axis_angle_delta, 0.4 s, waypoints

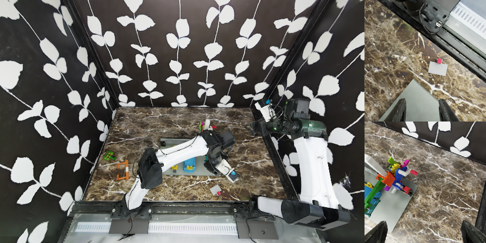R 311 -280 344, 64 34 -69, 45 -89 -2, 87. L 140 -126 178, -26 -36 -90, -64 76 -12, 38. Camera -124 59 883, 63 0 -77, 1 -100 1

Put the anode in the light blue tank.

right position: 0.0 0.0 0.0; rotation: 0.57 0.76 0.30 0.1; gripper: 8.8
left position: -1.9 -0.2 -9.6; rotation: 0.19 0.51 -0.84 14.3; gripper: 3.8
